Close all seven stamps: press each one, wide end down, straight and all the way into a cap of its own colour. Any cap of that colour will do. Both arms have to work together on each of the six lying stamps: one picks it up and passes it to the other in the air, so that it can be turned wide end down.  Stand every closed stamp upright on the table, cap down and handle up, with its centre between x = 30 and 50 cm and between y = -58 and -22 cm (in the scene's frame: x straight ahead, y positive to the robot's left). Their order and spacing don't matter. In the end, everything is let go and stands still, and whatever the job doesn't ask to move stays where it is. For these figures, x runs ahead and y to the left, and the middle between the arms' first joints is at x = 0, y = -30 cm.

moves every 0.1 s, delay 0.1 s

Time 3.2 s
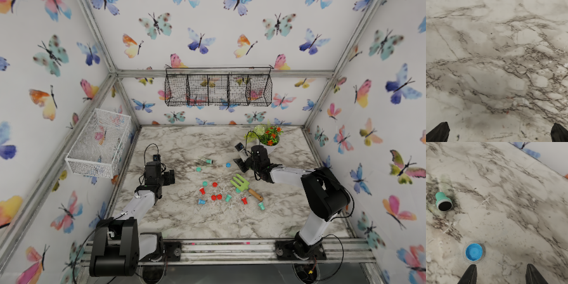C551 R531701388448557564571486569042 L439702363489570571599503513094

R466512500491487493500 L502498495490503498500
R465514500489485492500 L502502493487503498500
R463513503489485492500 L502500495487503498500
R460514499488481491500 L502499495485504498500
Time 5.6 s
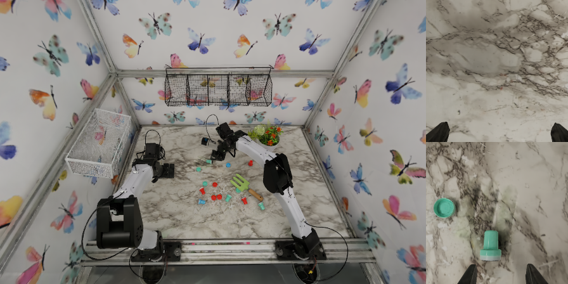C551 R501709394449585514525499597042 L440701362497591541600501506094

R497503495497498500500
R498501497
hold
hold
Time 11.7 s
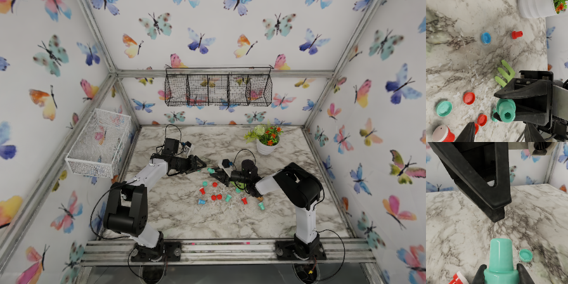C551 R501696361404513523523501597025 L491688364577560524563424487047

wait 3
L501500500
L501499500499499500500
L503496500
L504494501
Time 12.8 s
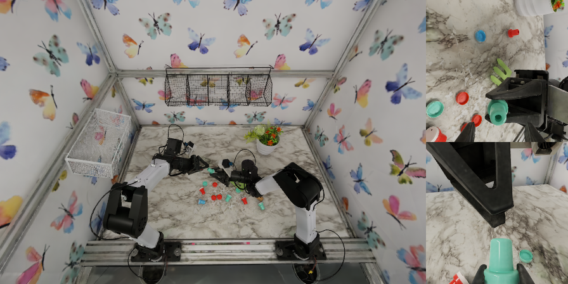C551 R501696361404513523523501597025 L496687363577559524563423487047

L517519497500499501500
L512515499
L505507506502497501500
L501506508501497501500
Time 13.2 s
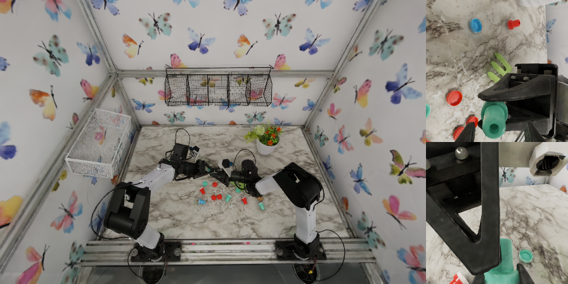C551 R501696361404513523523501597025 L501692359577559522563423487047

L499503509502497501500
L499503508
L499503508
L499503507
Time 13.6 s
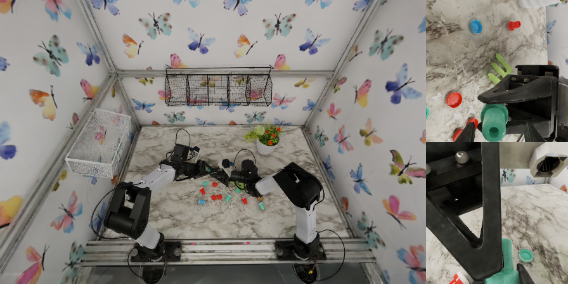C551 R501696361404513523523501597025 L501692360577559523563423487047

L499503505500499501460
L499504504500499501460
L499504503499500500473
L502499501500501499485
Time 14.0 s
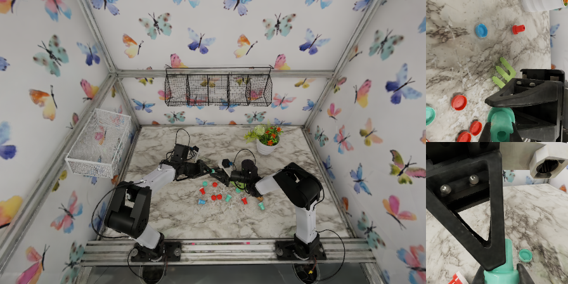C551 R501696362404513523524501597025 L500694361576561525564424488016

L502499501500501499485
L502498501501501499485
R499498499500500501518 L502498501
R500497499501500501518 L502498501
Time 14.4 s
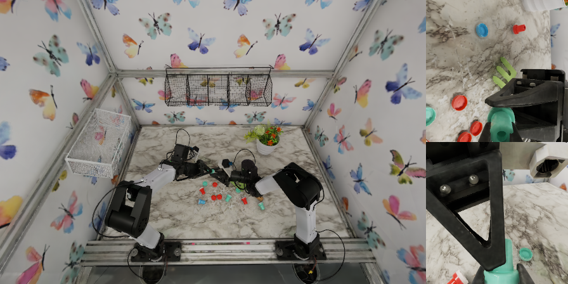C551 R501697362404514523524501597029 L500694361576561524564424488016

R505497495501498501513 L501498500
R512498492501496500500 L501497499
R525504486500494496500 L498501498500501503490
R535510480499492491500 L495504497501502506490
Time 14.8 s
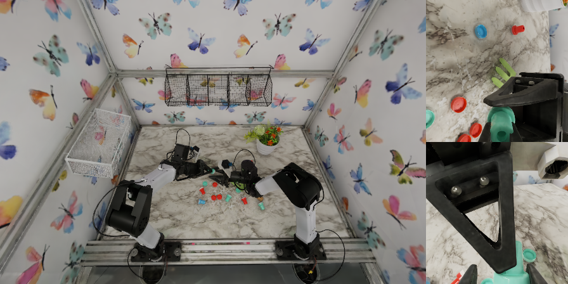C551 R501697360403514521522501598042 L501694361576560524564424487016

R533507481499492491500 L494505497501501507490
R529504479501487489500 L492507498504503514490
R527506476502483485500 L489510498507504520490
R532506470504479482500 L488509500510506524490
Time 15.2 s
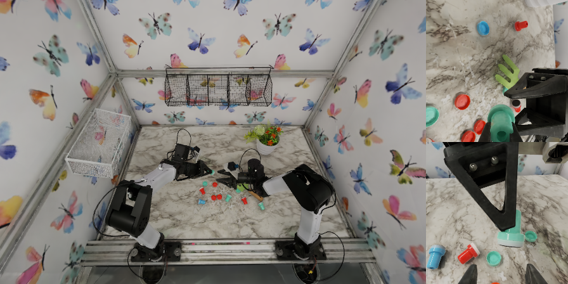C551 R510699356404522514515499599042 L500695361574564523567428484016

R534502468505477482500 L485511500512507527490
R538499464506476482500 L483514501513507528490
R541502461506476482500 L482516501513507529490
R533505464502481487500 L483513501510504523490
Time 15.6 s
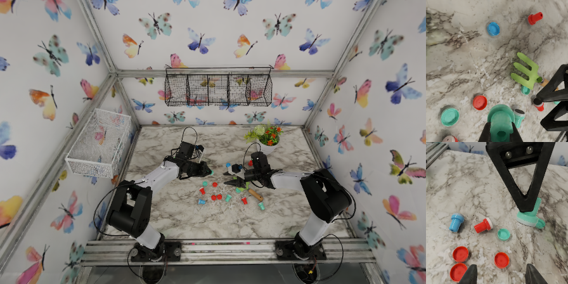C551 R520697351408540499493486599042 L499697361559576526580449468016

R532507465501481487500 L482516501509504523490
R531506467501482487500 L481518501509503522490
R527502473502485490500 L483516501508503520490
R526502476502486489500 L483519499508503521490
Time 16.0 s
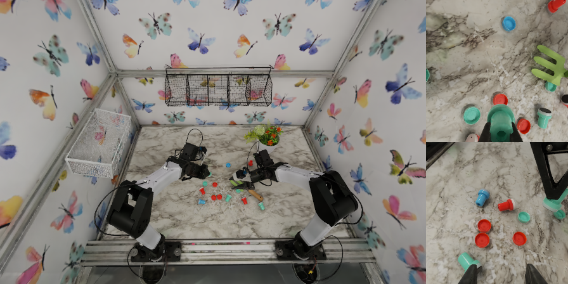C551 R526699346414550488477483596042 L497700361549582530585464460016

R524504478502487488500 L482521498507503521490
R523502482502487488500 L482523496506503521490
R519503485500491490500 L484519497504501517490
R518506485499491490500 L486517497504501516490
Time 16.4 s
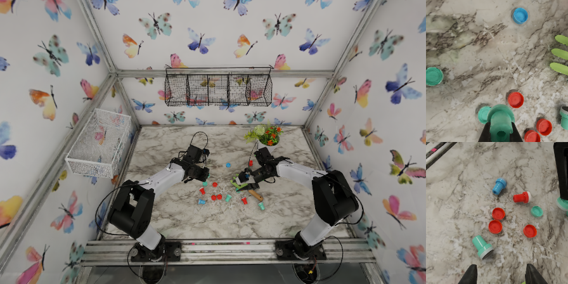C551 R531698343422560482462479590042 L495704361536586535587482453016

R517507486498491489500 L487516497504502516490
R516506488499490489500 L488517496504503517490
R512504490499491490500 L490517494503503515490
R510503489498492492500 L491516494502502513490
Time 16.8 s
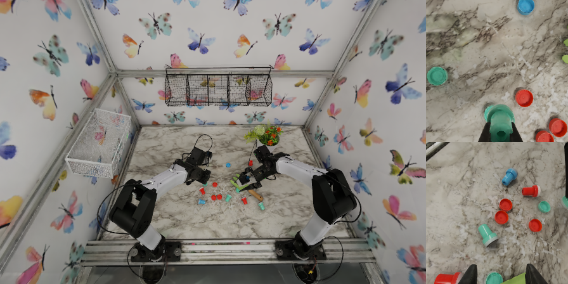C551 R534699344429567479454477586042 L495706360529588537586493449016

R508502489496495494500 L490513495501501510490
R507502488495497496500 L489510497500499507490
R506502488494498497500 L489508497500499506490
R506502488494499497500 L489508497500498506490
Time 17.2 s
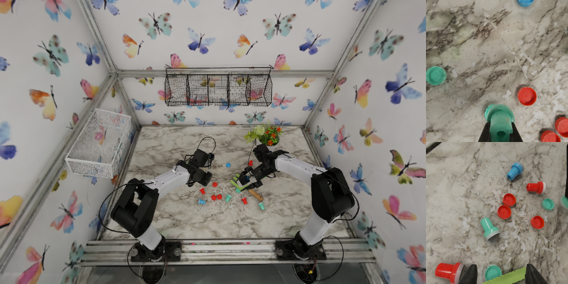C551 R534699344432570478450477583042 L495707360527589537585496447016

R505501489494499497500 L489508497500498505490
R505501489494499498500 L490508497500498505490
R504501490495499498500 L492506497499499504490
R503501493496500499500 L495502499
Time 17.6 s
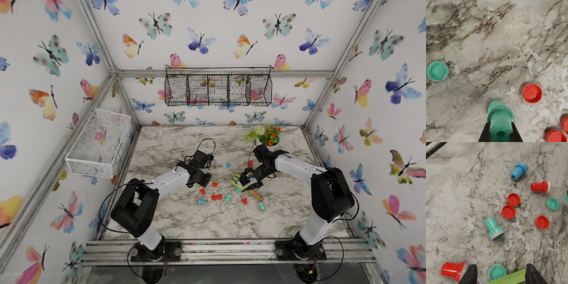C551 R535699343433570476449479584042 L493709359524590537585499448016

R502500496 L497501499
R501500498 L498501499
L498501499
hold
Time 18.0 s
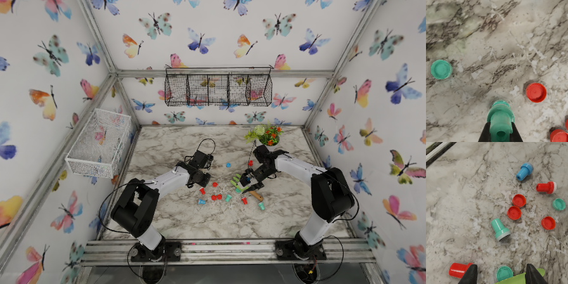C551 R536700341434570474449482584042 L493709359522590537585500448016

hold
hold
hold
hold
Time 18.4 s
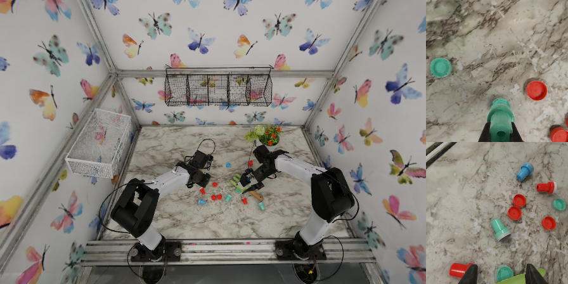C551 R536700341434570474449482584042 L492709359522590537585500448016

hold
L502501502502500499490
L503503503503500498490
L501511500502500499490
L498519496500500500490
L498518497
L500513499
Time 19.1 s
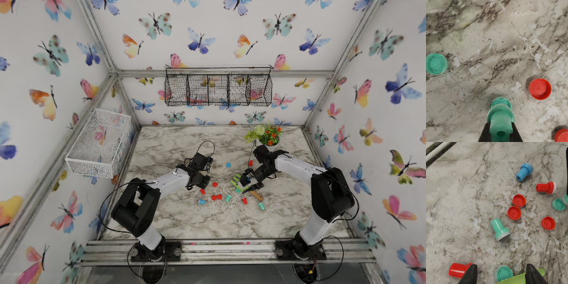C551 R536700341434570474449482584042 L492713357522591536585500448016

L502504503
L502501503
L502501503
L501501502
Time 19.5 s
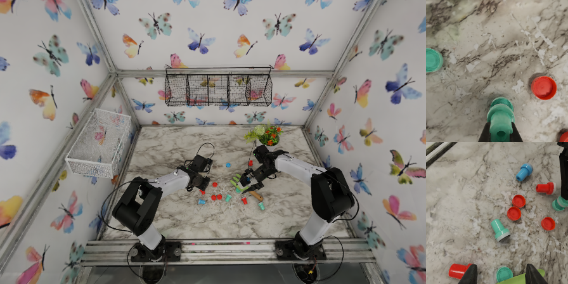C551 R536700341433570474449482584042 L492715357522591536585500448016

L501502501
hold
L501502501
L501502501
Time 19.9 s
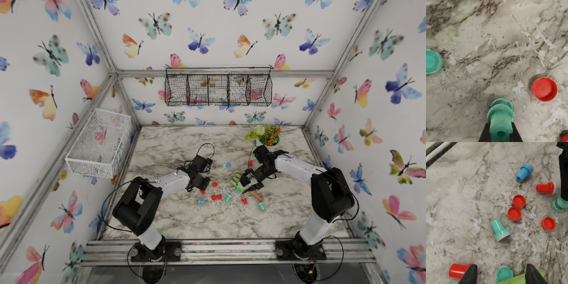C551 R536700341433570474449482584042 L492715358522590537585500448016

L500506501
L500509500
L500510499
L500509500
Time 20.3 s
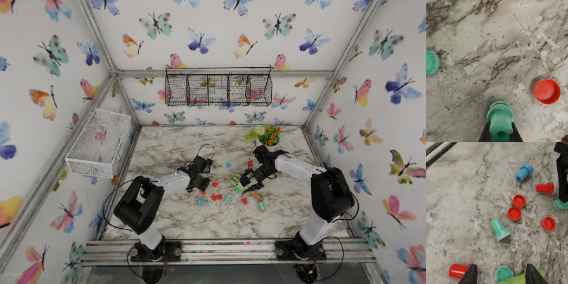C551 R536700341433570474449482584042 L492717358522590537585500448016

L500506500
L500504499
L499504498
L498504497
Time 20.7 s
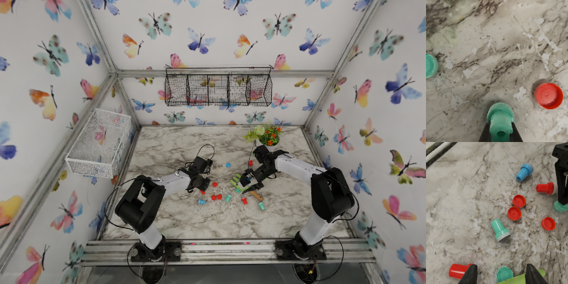C551 R536700341433570474449482584042 L492718358523589538585500448016

L498500496
L497496495497500502490
L497483495497500502490
R500500499 L497471495497500502490
R501502498500498497500 L500462501
R502503498501497495500 L503454508501502500490
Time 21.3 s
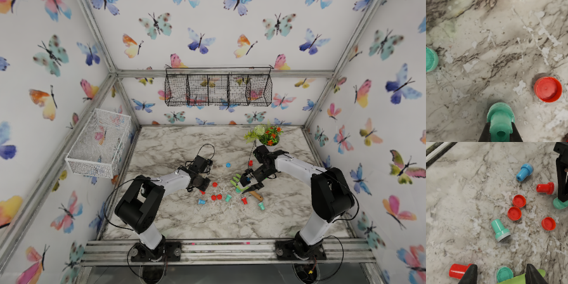C551 R536700341433570474449482584042 L492715357521591535585500448016

R501505498502494491500 L508460522501505499490
R500506499504491487500 L509470530501507500490
R500505501504492489500 L506483523500506500490
R500506502505491487500 L506494525498506501490
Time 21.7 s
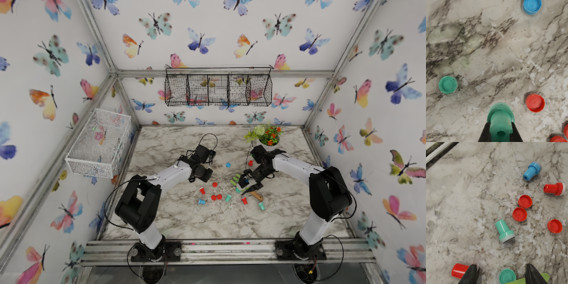C551 R534701340440574471442484580042 L495705367523590538583502444016

R500507502506489485500 L507497527498507500490
R498507503506488485500 L510493533499506499490
R495511503507486483500 L510493537501507498490
R495513503507485482500 L510495533501507498490
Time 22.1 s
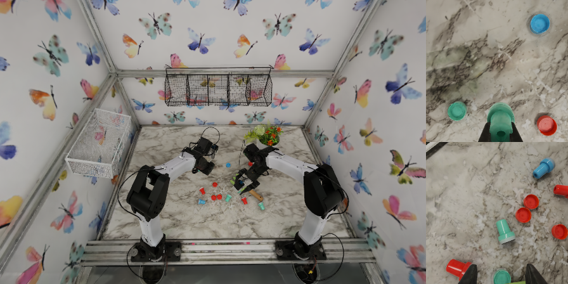C551 R532702340451582469433487573042 L498706376523591535580503440016

R496513503507487484500 L508497526500507498490
R497513502506488485500 L507498522500506499490
R499512502506489486500 L506497519500505499490
R498512504506489487500 L506496519500504498490
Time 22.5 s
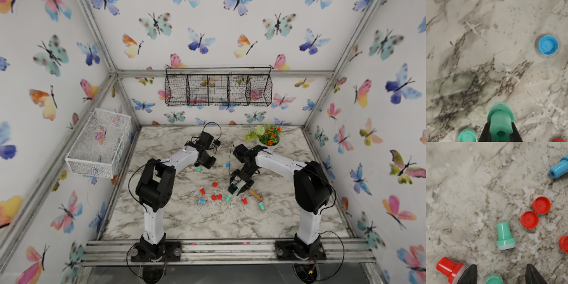C551 R528706340465588468423492563042 L500708384525590534577503436016

R499509503505491489500 L504496515500503498490
R500508503504493490500 L502496512499503498490
R501506503504494492500 L502496511500502498490
R500506503503494492500 L503495512
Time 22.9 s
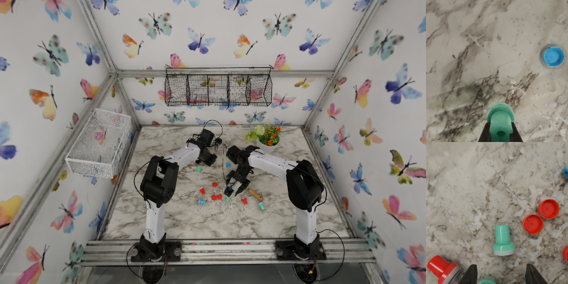C551 R526708340473591469418495557042 L501708387526590534575503434016

R499506502503494493500 L503496511
R500505503503495493500 L502495510
R500505502503495494500 L502494509
R499504502502495495500 L501494510
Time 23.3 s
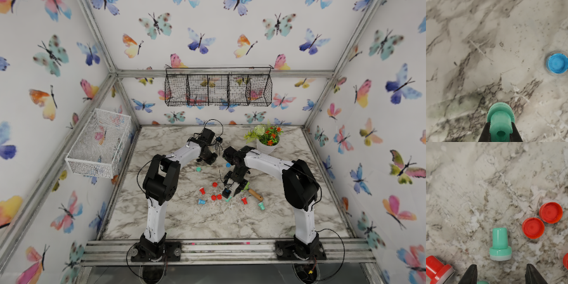C551 R524710340478593469416498554042 L502709390526590534575504434016

R500503503502496495500 L501494509
R501502503502497496500 L501494506
R503501502502498496500 L500494503
R503501502502498496500 L501493503
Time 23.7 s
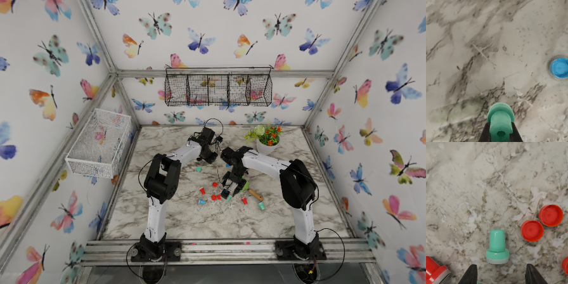C551 R524711340479593470415498552042 L502710391526590534575504434016

R503501502502498496500 L501493503
R503500502501498497500 L501493503
R503500502501498497500 L500494503
R503501501 L500497502
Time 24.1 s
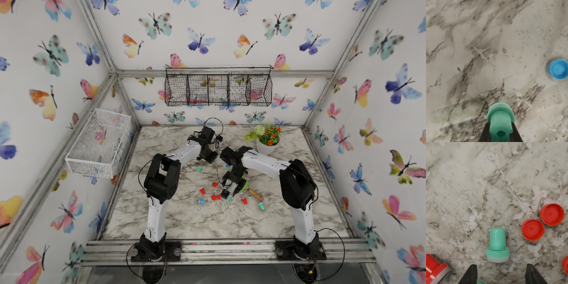C551 R524711341481594470414499551042 L502708392527590534575503434016

R502501500
hold
hold
hold
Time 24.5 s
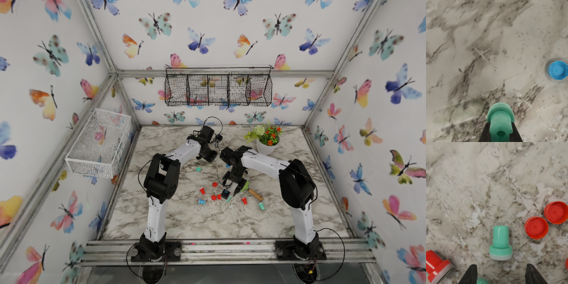C551 R525711341484594470414501550042 L502708392528590534575502433016

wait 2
R496506503502501502500 L502503503502501499490
R493511506503501504500 L503507507504501498490
R494522504502501503500 L502517505503500499490
R498531499500500501500 L500527501
R501530496498500499500 L498531497499500501490
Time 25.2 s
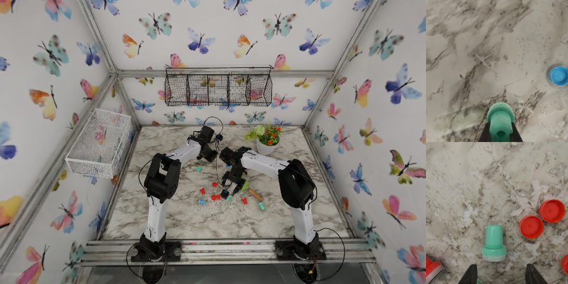C551 R523714342482594472414498550042 L503709394529589536574503433016

R502523495 L498529496
R501512498 L499520498499500500490
R500506499 L498514498
R499503500 L499509498
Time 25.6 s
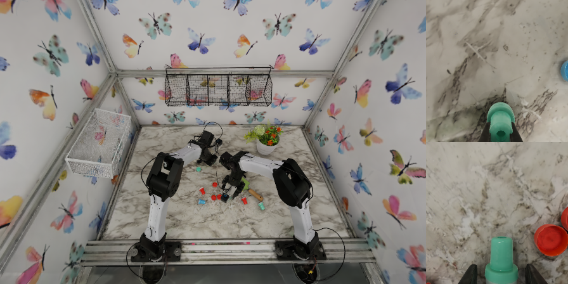C551 R524720341484594470413501550042 L502717392528590534574502433016

R500503499 L498507498
R500503499 L498506497
R501503498 L498506497
R501502498 L498506497499500501521
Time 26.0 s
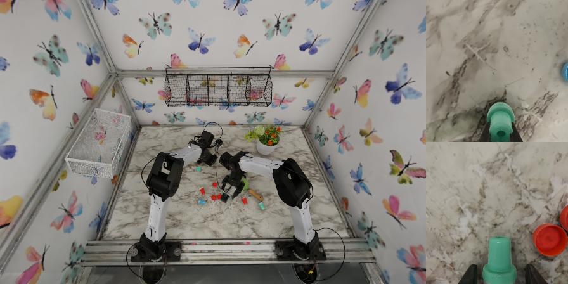C551 R524721341483594471413500550042 L502717393529589534574502433016

L498507497499500501521
R499498500500501501474 L498506497499500501517
R499498501500501501474 L498505497
R499498500499501500486 L498499498
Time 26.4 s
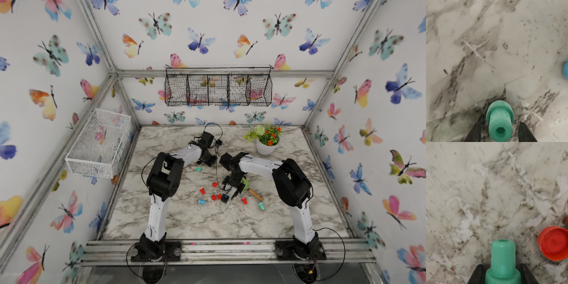C551 R524721340483594471413500550028 L502718392529590534574502433036

R500498500499501500492 L499492499
R500492499499501500492 L500478500500499499500
R501486498499501499492 L501465500500499498500
R500472499499501500490 L501457498501497493500
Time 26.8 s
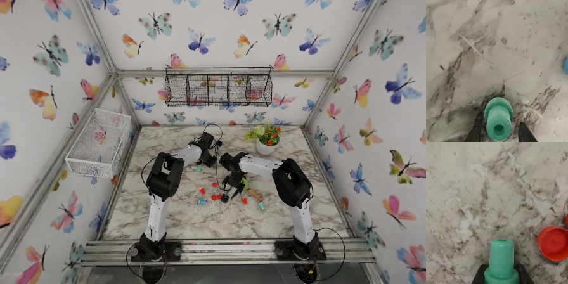C551 R525721340484594470413501550025 L502719391528591532574501433036

R497459501500502502490 L501452497503495487500
R496455505501505507490 L500455489503492480511
R497457505501509510490 L501460484502491476511
R497467506500514514490 L504464479502490472506
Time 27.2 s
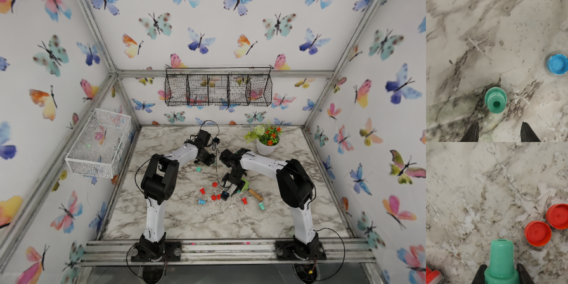C551 R523712341479594472414496551025 L500711387537587533577491437046

R497476509500518517490 L508462479504490470500
R494481513500520519490 L509457475505489469500
R488480519501521522490 L511452474506489468500
R482476526502521524490 L512450474507489467500
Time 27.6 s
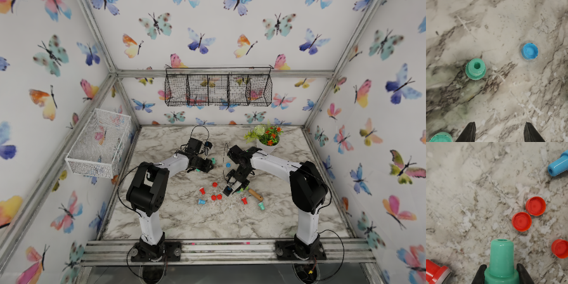C551 R524707343461589476426485565025 L499707376553577536579471447046

R481474529503521525490 L512452473507489467500
R480474532503521525490 L513457476506489467500
R481475533503521525490 L514460478506489467500
R481478533503521526490 L515462483507489467500
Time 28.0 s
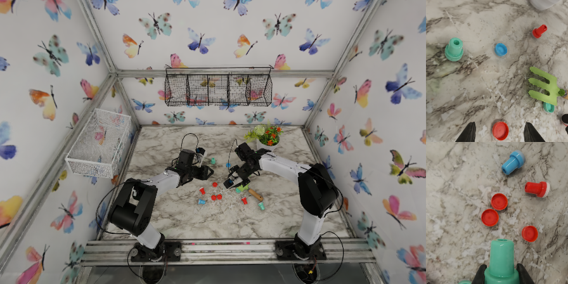C551 R522703348443581484442474577025 L499702366564563544576453455046

R482479532503522526490 L515462485507489467500
R485480525504516520490 L514462494508493474500
R485478525505516521490 L513461498509493474500
R485476526506517523490 L511461499509492473500
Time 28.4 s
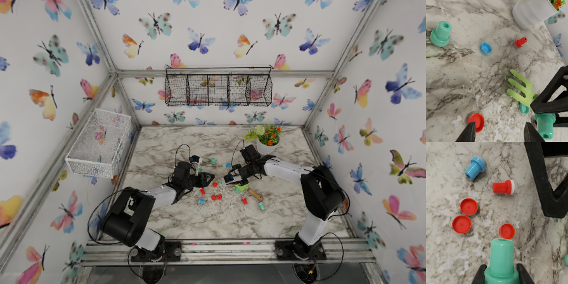C551 R519703353428569496463467587025 L501701359572547551568436464046

R488476525506518523490 L510466496508493475500
R488473526507516522490 L508469499507493479500
R487468527509514520490 L506470505507494483500
R489467525509512518490 L504473505507495486500
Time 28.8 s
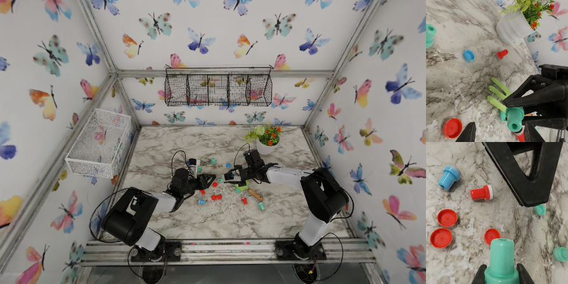C551 R517703356419558508481462591025 L503697356577531556556425465046

R492473519507508514490 L503479504506496491500
R495479514506506510490 L503483503505497494500
R498484509505504507490 L503486503504498496500
R499487508504503505490 L503489502503498497500
